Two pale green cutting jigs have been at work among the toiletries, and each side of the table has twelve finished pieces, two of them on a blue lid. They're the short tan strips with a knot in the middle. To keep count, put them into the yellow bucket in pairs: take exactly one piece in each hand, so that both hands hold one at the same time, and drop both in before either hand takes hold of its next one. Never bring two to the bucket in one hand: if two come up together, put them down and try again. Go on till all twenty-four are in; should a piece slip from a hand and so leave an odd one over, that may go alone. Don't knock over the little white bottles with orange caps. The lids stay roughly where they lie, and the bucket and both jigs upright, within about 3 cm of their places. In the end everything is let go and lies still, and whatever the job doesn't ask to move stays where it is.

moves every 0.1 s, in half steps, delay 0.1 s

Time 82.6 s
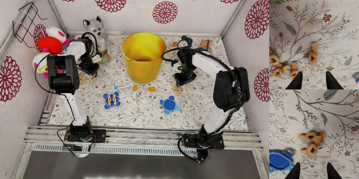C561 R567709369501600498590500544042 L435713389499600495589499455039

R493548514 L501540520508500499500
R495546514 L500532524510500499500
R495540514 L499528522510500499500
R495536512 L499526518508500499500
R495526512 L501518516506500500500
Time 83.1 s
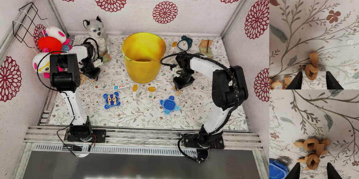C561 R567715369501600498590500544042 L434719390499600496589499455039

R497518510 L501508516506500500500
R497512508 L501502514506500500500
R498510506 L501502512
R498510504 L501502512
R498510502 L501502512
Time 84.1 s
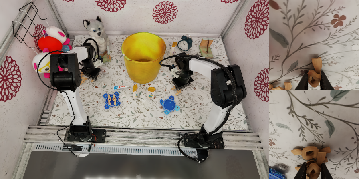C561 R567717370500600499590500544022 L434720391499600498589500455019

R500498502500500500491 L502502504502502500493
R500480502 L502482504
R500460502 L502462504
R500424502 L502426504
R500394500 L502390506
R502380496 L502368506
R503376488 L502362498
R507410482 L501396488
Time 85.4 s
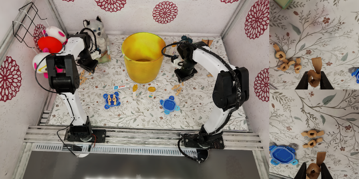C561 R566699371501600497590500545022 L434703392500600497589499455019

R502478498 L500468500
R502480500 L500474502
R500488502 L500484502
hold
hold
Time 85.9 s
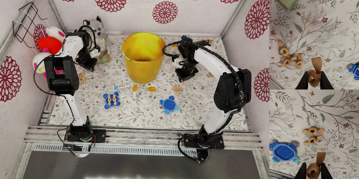C561 R566696371501600499589500545022 L434698392500600500589500455019

L500506500
L500504502
L500504502
L500504502
L500504502
L500504502
L498504502
L500504500
L500504500
L500504500
L500504502
L500504502
L500504500
L500504500
R499480512510506503490 L513480511508500496490
R497456522518512507490 L527458518516500493490
R489414543533522514490 L552416535531500488504
R482376557545530521490 L573380546543500481490
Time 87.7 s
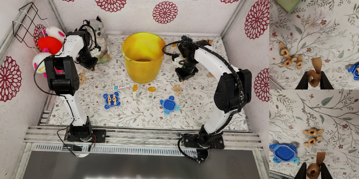C561 R566692373499600504591499542022 L437696394500600503589501454019

R472356564552534529490 L589350547553500475493
R466356560550536533490 L595336546556498470494
R454368559546534535490 L599340540554498469493
R444374562544530537490 L603350538550498469490
R428380565545526539490 L608358535548500467490
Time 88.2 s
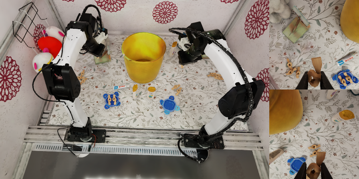C561 R560666386487592537597504524022 L455670403514593534587505452019

R412378566545520539490 L612358533548500467504
R392392569542514537490 L624366530546502467500
R382410574540512534490 L632370528546504465490
R373468576528508524494 L642412523534506470490
R370512574519504515494 L646454523524508474504
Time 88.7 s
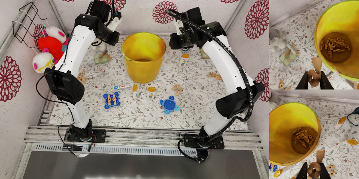C561 R540647396472576559596518522019 L481650406531579553585503447019

R392550565508502505494 L624514522509506485500
R413566556504502500504 L600562526498506494490
R445550544504502500500 L560564526496500498490
R462532534506502500500 L534550524496498498504
R476512526508504501521 L515524519502496496519
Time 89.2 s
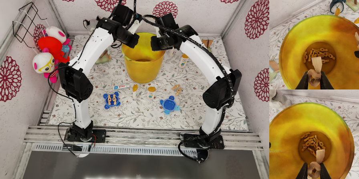C561 R524661403472578556596516525022 L501659407537580548580499440021

R481504521508504501521 L509508515504498496519
R485502517506504502514 L505502514506498496512
R487504517506502502500 L505500512504498496500
R487502517506502504500 L505500512504498496500
R487500515506502504500 L503500512
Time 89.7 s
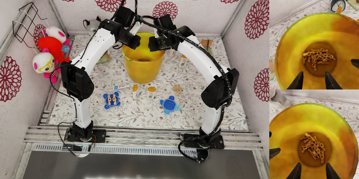C561 R523661404472577558596516525038 L501660408537580548580499441036

R489502515 L503500512
R491506511 L503500512
R493508508 L503502510
R496508504 L502502506
R500508500 L500502504
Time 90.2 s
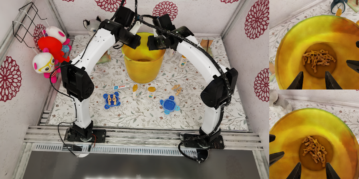C561 R522660406472575560596517525038 L502660409538579549581498441036

R502506498
R502504498
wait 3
R513478491502502500500 L480480501506502504500
R525458484504504502500 L458458503512504507500
R554428469506508506500 L410436504521510515500
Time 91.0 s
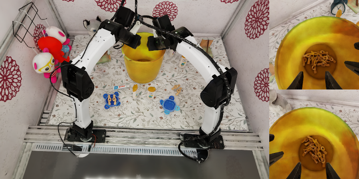C561 R522661405472576559596516524038 L501660410538578550580499441036

R583398455509514509500 L366416504527516522500
R614404435503520510500 L333426494524522531500
R634430427495526510500 L325452483518528537500
R629500422476526505500 L338506470503534540500
R613554423462526504500 L349550461489536543500
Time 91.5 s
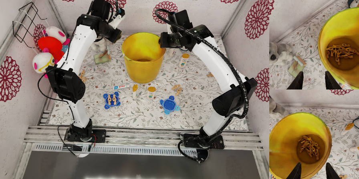C561 R543650395478575562597520510038 L466654414525579556575521437036

R591594424452524501500 L363578456479538541500
R579608425450524501500 L373584450474538538500
R567606426452524501500 L380590447472538534500
R561602426456524501500 L386598445468538530500
R554600430458524499500 L390610443464536526500
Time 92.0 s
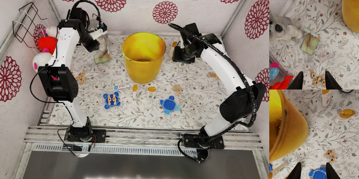C561 R557673384489591539598517489038 L441671408513591540560525424036

R548602431458524499500 L392618441462534526500
R542604433458524497500 L394622435457534525500
R538612433456526495500 L394620433457532523500
R530612438458524495500 L402608434459530519500
R524610442457524493500 L410600432461530516500
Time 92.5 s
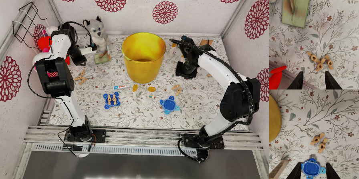C561 R565698371498599511596505471038 L417698397503599511545509411036

R517578459470518496500 L436570446471526512500
R512550471478514497500 L457546459478522507500
R509522481488510501500 L478518475486516503500
R507508486492508501500 L491506481490510501500
R507502486492506501500 L497500482492506499500
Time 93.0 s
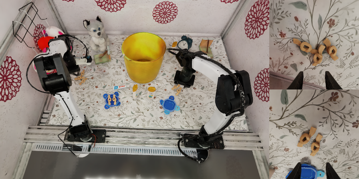C561 R565706368501600503594500465038 L410707394499600502537503407036

R507502486492504501500 L499496484494504498500
R509502485492504501500 L501496484494504498500
R509502483492504501500 L501496482494502498500
R507502486492502501500 L501496482494502498500
R505502486492502501500 L501496484494502498500
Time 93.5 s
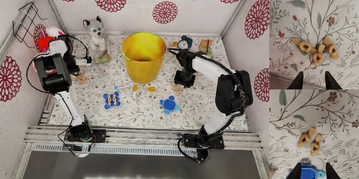C561 R566707368501600502593500463038 L410707393498600502535502407036

R503500488 L501496488
R501500492 L501496492
R502500496 L502496496
hold
L500496502
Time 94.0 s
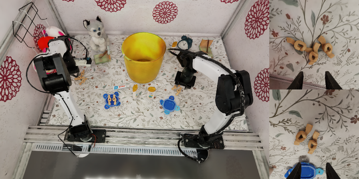C561 R566707366500600499593499463039 L410707391499600499535499406036

L500496502
L500496502
L500496502
L500496502
L500496502
L500496502
hold
L500498502
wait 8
R500522502 L498520504
R500546502 L496540504
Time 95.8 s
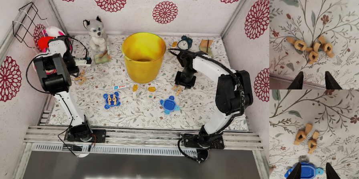C561 R567708366500600498593499463039 L410707391499600500535500406036

R500556502 L496552504
R498554506 L496558504
R495542514506500502500 L496556506
R495536516508500501500 L496558506
R495532514506500502500 L496558504
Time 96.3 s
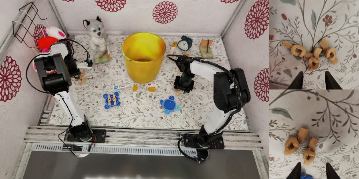C561 R567718365501600497593498463039 L410713392499600502535502406036

R497528512 L496556502
R497518512 L496544500
R497508510 L496534500
R497504508 L498528498
R498502504 L498528496
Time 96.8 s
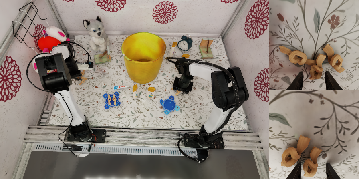C561 R567721366500600499593499463039 L410716393498600503535503406036

L498528494494498498500
L498528494494498496500
R500502500500500500474 L499524492494498498475
R500502500500500500474 L500514496496500498475
R500502500500500500485 L502504498500500498487
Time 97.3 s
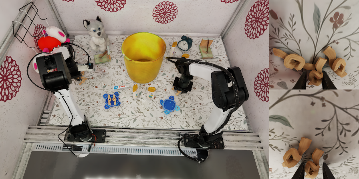C561 R567721366500600499593500463020 L409720392499600500535501406019

R500500500500500500493 L502502500500500500493
R500500500500500500493 L502502500500500500493
R500500500500500500493 L502502500500500500493
R500480500 L502482500
R500460500 L502462500
R500424500 L502424500
R498390502 L500390500
R498372504 L500370504
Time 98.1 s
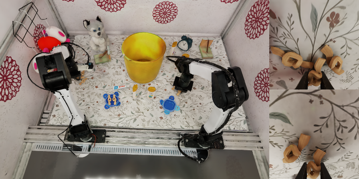C561 R566713367500600498593499463020 L409713393499600499535499406019

R500372498 L502362498
R503412486 L505396490
R507448480 L507432484
R507474480 L509460483
R503476488 L507468490
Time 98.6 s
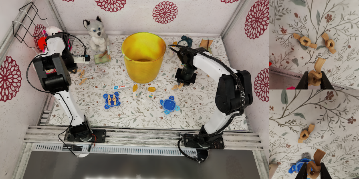C561 R566702367501600498593499463020 L409702392499600499535499406019

R502476496 L506468496
R500476500 L504468500
R500478502 L502468502
R498482504 L500472504506500500490
R500490504 L500484504
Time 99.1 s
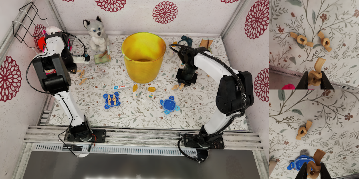C561 R567700366500600499593499463020 L409699392499600500535500406019

L502496502
L504504500
L502506500
L500506502
L500504502
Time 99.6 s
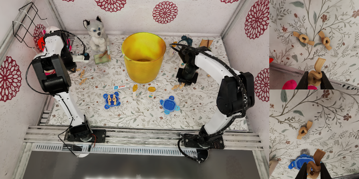C561 R567699366500600499593499462020 L409698392499600500535501406019

L500504502
L500504502
L500504502
L500504502
L500504500
L500504500
L500504500
L500504500
L500504500
L500504500
L498504500
R495480510508498501490 L519486511506498498490
R489460519516496505490 L539466522514494495490
R480424535529492508490 L575430539525488488490
R473396542539488512490 L604396554537482484490
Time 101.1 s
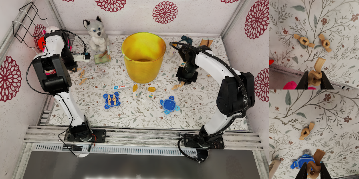C561 R565694370498600507593505463020 L416695395502600505537503407019

R465376548547486513490 L622368556545476479490
R463372544547484511490 L627354550546472473490
R455378543545482511490 L627358542544470469490
R449384543545482509490 L627366538540470465490
R443388544545482509490 L630374532536468464490
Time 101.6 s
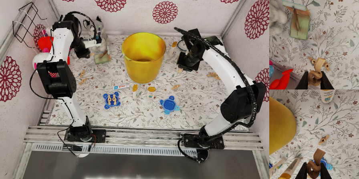C561 R558670380488593535594522475020 L441672404515594530549519415019

R437386548547482509490 L632372536538468462490
R429384555551480507490 L636370534535468458490
R424388561552480505490 L638368533535468456490
R410410566548480501490 L644376529533466452490
R398434573544478497504 L650388527529466450490
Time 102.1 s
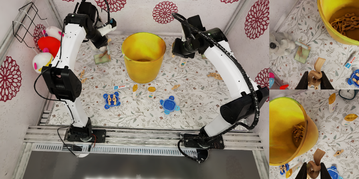C561 R546650388478580556595531493020 L467655408528584546563520425019

R390482575534478492490 L654424520517464451490
R388518573527480486493 L654450522509462451490
R404546562519482485494 L628504526496462462490
R417558553513486485493 L604550532484464473490
R444542540511490489490 L564558532485470483490
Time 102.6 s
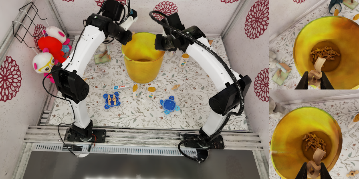C561 R526657399475576560597523510020 L499655407540578547576500435019

R460528531510494493490 L536544530491474489490
R473510522510496495521 L516514525501482492521
R477504517510498497521 L509500521506486494521
R481500513508498499516 L507498520508490496515
R481498513508498499500 L505500518508494498500
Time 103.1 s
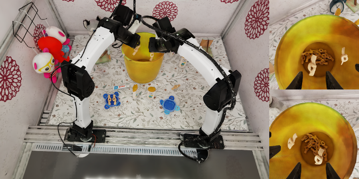C561 R523660401476577560597521512039 L501659409539579546581494442039

R483498513508498499500 L505502516508494499500
R483498511508498499500 L505500516508496499500
R485498511508498499500 L505498516508496499500
R485498511508498499500 L505496516508496499500
R487500509506498500500 L503498514506496500500
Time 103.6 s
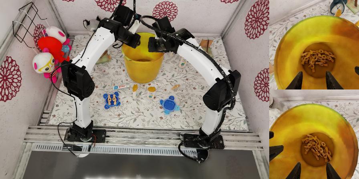C561 R522660402476575561597521513040 L502659410539578548582494443039

R490502507 L503500510
R496502504 L500502506
hold
hold
hold
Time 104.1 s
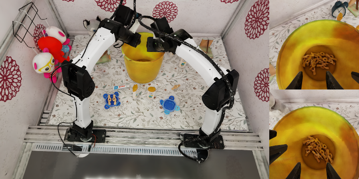C561 R521660402476574562597520513040 L502659411539578550582495444039

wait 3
R516480499502506504500 L480478497504500500500
R530460498504510506500 L462458494510500501500
R564434496507522514500 L415438491514500505500
R594406490507532520500 L371414486519498509500
R631412482500546528500 L336424478515498515500
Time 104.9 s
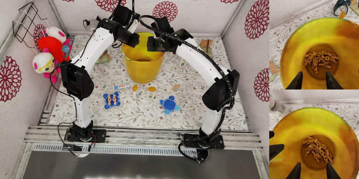C561 R528655403478573565597524506040 L490655412534577554584500446039

R648432471490554531500 L328450469507500520500
R640494457474556530500 L341510458493504522500
R623556446458552527500 L353554455480508525500
R596608438445548523500 L367582450471510524500
R580624435443548522500 L376584448469510522500
